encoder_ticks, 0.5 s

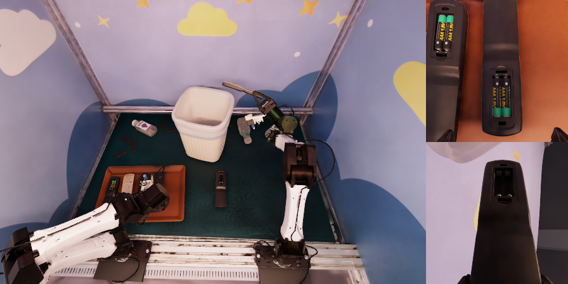R joints -2 134 94 86 -46 -100, 566 -209 345, 52 70 49, -78 16 60, 48. L joints -49 53 31 -48 -28 -52, 184 218 93, 55 9 -83, 14 -99 -1, 71. Camera -123 -55 895, 61 3 -79, 4 -100 -1
2031,3572,3122,3029,1523,908,48,1493,2655,2399,1505,1730,1452,71

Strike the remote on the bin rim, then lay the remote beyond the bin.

2010,3409,2846,3051,1683,1068,4,1493,2655,2399,1505,1730,1452,69
